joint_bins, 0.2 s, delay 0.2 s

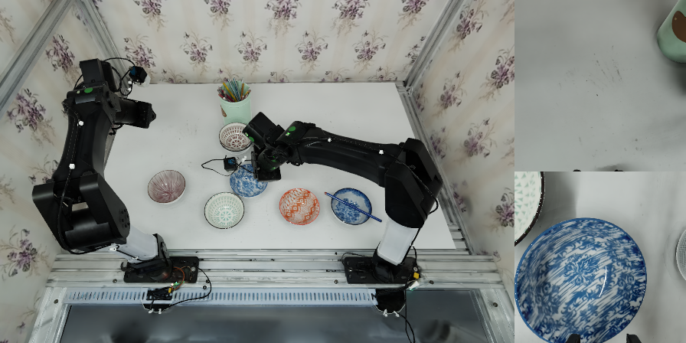R joints 52 104 81 -43 -1 -48, 257 40 114, 25 34 -91, 94 13 31, 28. L joints 14 84 79 -50 18 23, 375 344 223, 60 -17 -78, -26 -97 0, 18. Camera -179 29 818, 52 1 -85, 0 -100 -1

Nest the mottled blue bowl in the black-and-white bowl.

129 121 119 129 125 123 92 128 128 128 128 128 128 50
